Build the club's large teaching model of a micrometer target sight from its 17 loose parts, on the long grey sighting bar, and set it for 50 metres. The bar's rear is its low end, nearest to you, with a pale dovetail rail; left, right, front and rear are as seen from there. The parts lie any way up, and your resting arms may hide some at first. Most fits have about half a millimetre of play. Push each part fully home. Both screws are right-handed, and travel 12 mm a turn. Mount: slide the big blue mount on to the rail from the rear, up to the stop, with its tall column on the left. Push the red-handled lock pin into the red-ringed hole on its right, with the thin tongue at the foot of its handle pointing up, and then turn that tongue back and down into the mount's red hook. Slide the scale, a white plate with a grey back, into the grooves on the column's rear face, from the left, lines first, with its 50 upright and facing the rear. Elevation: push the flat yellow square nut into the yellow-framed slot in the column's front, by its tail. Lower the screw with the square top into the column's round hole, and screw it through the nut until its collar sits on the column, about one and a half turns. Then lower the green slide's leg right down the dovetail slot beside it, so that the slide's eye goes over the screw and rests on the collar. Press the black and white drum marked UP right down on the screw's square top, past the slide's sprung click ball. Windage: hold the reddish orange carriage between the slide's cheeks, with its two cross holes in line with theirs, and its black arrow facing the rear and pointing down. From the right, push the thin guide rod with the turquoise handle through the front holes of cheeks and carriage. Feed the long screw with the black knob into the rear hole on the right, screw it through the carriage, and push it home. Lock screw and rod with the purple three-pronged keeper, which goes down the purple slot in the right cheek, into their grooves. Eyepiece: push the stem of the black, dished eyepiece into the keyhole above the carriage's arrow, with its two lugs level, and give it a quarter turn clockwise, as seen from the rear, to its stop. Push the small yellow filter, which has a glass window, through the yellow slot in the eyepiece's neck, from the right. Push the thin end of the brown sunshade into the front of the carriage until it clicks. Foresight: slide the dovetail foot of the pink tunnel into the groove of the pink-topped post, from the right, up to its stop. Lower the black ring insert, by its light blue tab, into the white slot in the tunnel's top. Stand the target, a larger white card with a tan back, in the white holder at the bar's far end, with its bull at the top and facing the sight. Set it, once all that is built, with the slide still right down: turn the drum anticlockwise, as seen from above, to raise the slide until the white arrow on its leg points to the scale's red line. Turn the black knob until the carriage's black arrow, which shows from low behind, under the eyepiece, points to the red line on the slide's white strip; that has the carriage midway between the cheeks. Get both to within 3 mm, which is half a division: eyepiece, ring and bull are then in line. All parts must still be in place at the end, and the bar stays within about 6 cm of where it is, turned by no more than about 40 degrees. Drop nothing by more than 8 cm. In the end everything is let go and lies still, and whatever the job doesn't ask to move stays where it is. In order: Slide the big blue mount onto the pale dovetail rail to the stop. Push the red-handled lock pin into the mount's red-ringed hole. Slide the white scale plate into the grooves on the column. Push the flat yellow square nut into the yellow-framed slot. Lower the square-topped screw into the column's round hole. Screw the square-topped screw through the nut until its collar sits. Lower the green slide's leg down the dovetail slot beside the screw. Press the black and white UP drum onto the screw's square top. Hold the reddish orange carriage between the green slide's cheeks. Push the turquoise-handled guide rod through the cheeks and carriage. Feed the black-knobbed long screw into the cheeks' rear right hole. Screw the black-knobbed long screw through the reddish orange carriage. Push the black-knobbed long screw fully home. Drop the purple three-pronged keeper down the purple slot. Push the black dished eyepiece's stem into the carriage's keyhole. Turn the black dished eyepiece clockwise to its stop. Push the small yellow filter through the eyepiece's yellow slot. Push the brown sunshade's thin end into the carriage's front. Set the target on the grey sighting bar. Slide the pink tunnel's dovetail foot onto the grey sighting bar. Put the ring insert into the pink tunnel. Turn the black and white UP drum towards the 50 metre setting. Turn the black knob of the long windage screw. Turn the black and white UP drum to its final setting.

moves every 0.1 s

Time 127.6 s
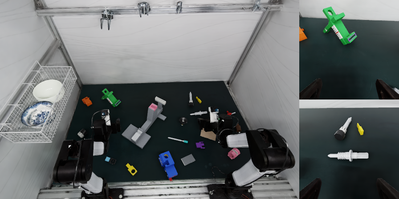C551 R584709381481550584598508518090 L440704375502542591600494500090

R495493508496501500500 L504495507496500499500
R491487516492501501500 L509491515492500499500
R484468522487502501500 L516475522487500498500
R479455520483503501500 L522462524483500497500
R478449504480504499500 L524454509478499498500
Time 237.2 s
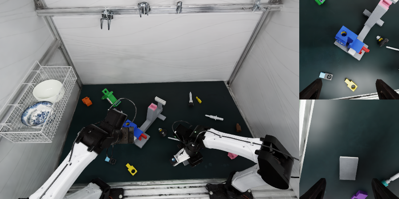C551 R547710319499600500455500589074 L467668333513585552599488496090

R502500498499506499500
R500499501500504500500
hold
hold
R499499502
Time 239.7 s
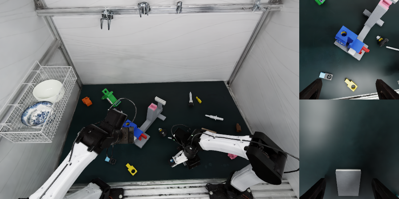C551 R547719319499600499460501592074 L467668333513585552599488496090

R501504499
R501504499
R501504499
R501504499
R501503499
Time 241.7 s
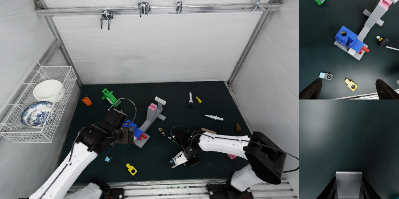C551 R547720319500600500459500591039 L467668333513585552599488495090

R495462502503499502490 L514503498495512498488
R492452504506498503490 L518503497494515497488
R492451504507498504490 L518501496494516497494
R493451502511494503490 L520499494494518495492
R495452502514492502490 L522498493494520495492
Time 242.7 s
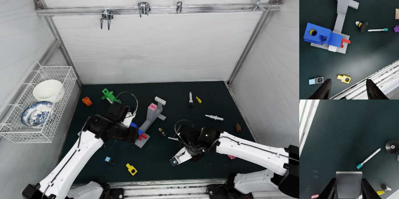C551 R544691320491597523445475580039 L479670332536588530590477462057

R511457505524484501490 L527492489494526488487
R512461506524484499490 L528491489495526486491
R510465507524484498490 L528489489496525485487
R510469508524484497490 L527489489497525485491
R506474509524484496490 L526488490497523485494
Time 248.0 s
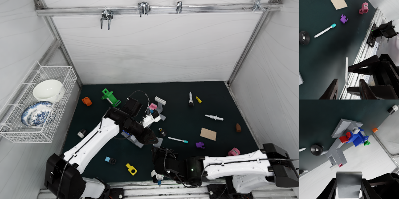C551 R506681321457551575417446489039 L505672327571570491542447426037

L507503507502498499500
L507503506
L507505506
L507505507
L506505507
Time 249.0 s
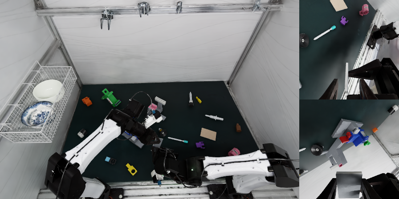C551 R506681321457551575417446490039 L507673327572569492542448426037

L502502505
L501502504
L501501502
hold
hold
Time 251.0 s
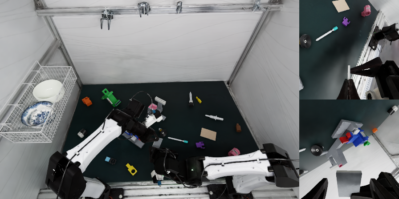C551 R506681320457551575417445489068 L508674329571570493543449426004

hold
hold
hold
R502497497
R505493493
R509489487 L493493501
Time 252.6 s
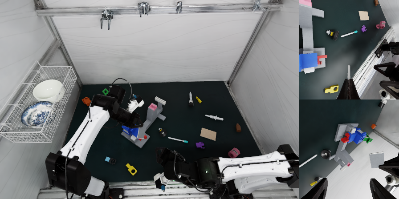C551 R512676314453555569431429511068 L487664343565576506567447449004

R500512510479511518500 L460500518486479511498
R498512509479510519500 L460502515485478512498
R498511510479510520500 L460505513485478512498
R498509510479510520500 L460506513485478511498
R497506510479511521500 L461507513485478511498
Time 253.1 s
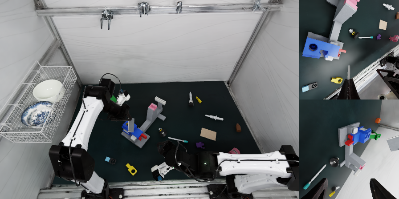C551 R513680320452561563448422536068 L473665351553584510584450478004

R496505510479511522500 L461509512485477511498
R496505510479510522500 L462510512485477511498
R497504510479510522500 L462511511485477511498
R496502510480510522500 L463513511485477510498
R496501510480510522500 L463515511485477510498
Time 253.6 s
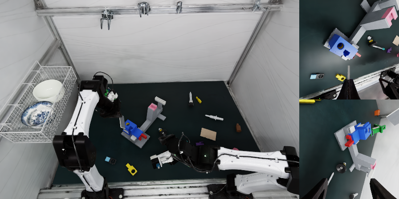C551 R513682325447563557472424559068 L460670358541591509590458509004

R496500510480510523500 L464517510484476509498
R497499510480510523500 L465518510485476509498
R497498510480510523500 L467520510485476509498
R497496510480509523500 L469521510485476509498
R498496511480509523500 L472522510486477508498
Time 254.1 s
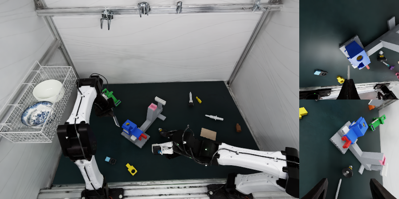C551 R513682331441562551498435576068 L449679364531595504586470541004

R499495511480509524500 L474523509486477508498
R499494510480508524500 L477522508487479507498
R499492509480508524500 L480521508489480506498
R499490509481507524500 L483522508490481506498
R500490508481507524500 L485523507490481506498
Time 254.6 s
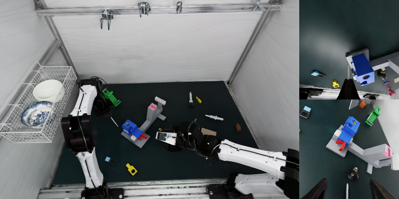C551 R515682337433558547522455587069 L443689369526597498575481563004

R499490505484505520500 L488522506490483505498
R499491503486504517500 L489521506491484504498
R497491499491501513500 L492519505492486504498
R498493499494500509500 L494517504493487504498
R498495498496499507500 L496516502493489503498
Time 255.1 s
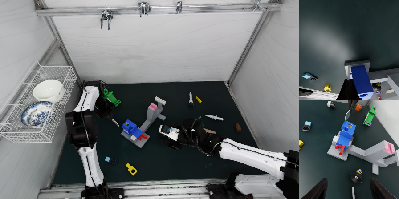C551 R515680339428554544531469590069 L442697372524597494564489576004

R498496499497500505500 L499515500493490503498
R499496499497500505500 L500514498493492503498
R500497500498500504500 L499510496494494502498
R500497500498500503500 L500509493494495502498
R500498500 L502509491494496502498
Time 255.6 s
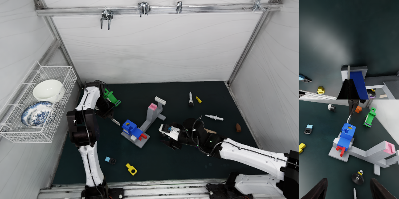C551 R515680338427553543533473590069 L442700374524597494557491581004

R499498499 L504510489493497502498
L506510489493497501498
L505508490493497501498
L503507490493498501498
L501505490494499501498
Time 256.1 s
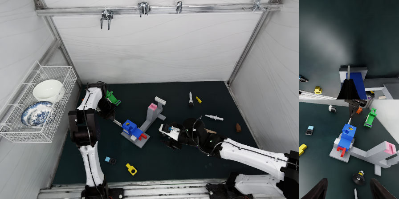C551 R515680338426553542533474591069 L444702373524597493555492583004

L500505490494499501498
L499505490494499501498
L500505490494499501498
L499504490494500501498
L500504490494500501498
L499503491495500501498
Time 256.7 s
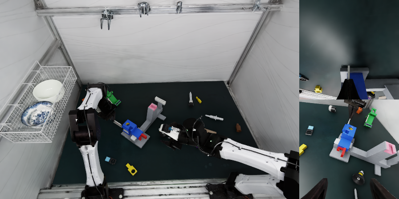C551 R515680338426553542533474591069 L444703372524597490555495583004

L499501494497500501498
L499500496
hold
hold
hold
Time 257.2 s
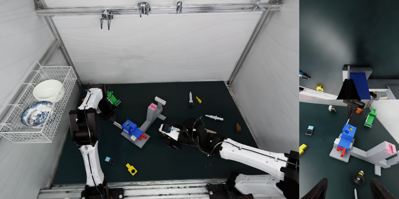C551 R515679338426553542533474591069 L444704371524596488555497584004

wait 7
L502499500
L504499498500501500498
L505499498
L505498498500502500498
L504498498
L504497498
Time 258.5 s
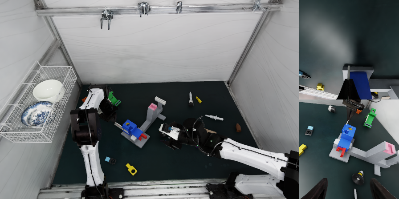C551 R515679338426553542533473591069 L446705370524596486556498583004

L503497499
L502496500
L501496501
L501495501
L501495501
L501495501
L501495501
L501496501
L501496501
L501496501
L501496501
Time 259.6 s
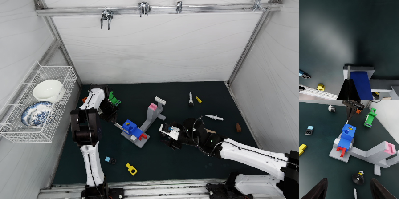C551 R515679338426553542533473591069 L446704369523596486557499582004

L501498500
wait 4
L501500500
L502499500500501499498
L504499499
L505499498
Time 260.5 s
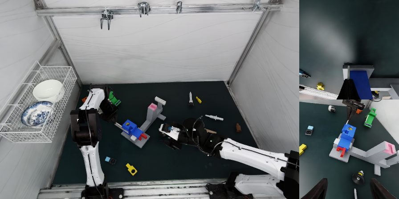C551 R515679338426553542533473591069 L446704369523596486557498582004

L507499496
L508499494
L509498493499500499498
L509498492498500498498
L510499491
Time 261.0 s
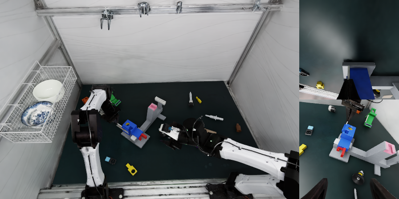C551 R515679338426553542533473591069 L450704367524596485557498582004

L512498490
L511498491
L510498492
L509498493
L508498493
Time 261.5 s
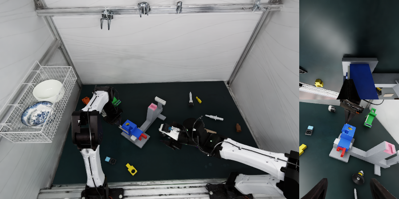C551 R515679338426553542533473591069 L453704364525596485557498582004

L507498494
L507498494
L508498494
L507498494
L506498496
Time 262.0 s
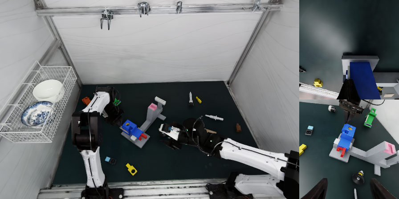C551 R515679338426553542533473591069 L455704363524596486557498582004

L505498496
L505498496
L505498496
L505498496
L505498496
L505498496
L505499496
L505499496
L504499496
L504499496
L504499496
L504499496
L504499496
L504499496
L504499496
L504499497
L504499497
L503499497
L503499497
L501499499499500499531
L499500500500500500531
L494501504502500502521
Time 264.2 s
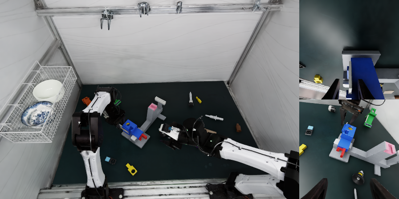C551 R515679338426553542533473591069 L457703362526595484557498582033

L491504508503499504500
L491499507503499504500
L491494507503500504500
L492488506503500504500
L492482506503500504500
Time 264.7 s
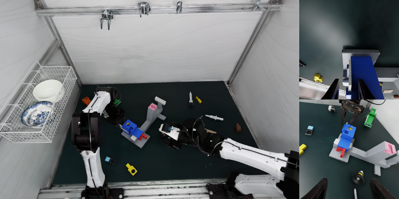C551 R515679338426553542533473591069 L457701362527595484556498583034

L492477505503500504500
L492474505503500504500
L496471497504501506500
L497470493506502508500
L494479489510501512508
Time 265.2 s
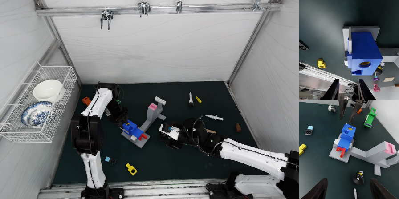C551 R515679338426553542533473591069 L464690356530593480559498581034

L493488487511500515508
L492499486511500516500
L490508488511500517505
L488514491513499518505
L487516495515499517500
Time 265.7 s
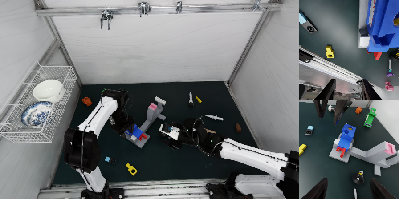C551 R515679338426553542533473591069 L472685336524594477565502576045

L486518498517499517505
L485521499519499516505
L485523500519498516500
L484526502520498515500
L484528505521498514500
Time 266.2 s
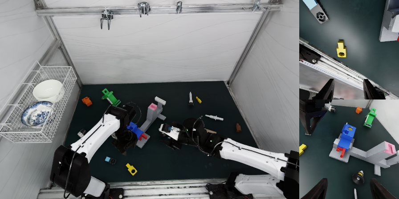C551 R515679338426553542533473591069 L473691318515597480570505572050

L484530508521498513500
L485530514521497511500
L486528521521496510500
L487526526521496509500
L489522529520496509500
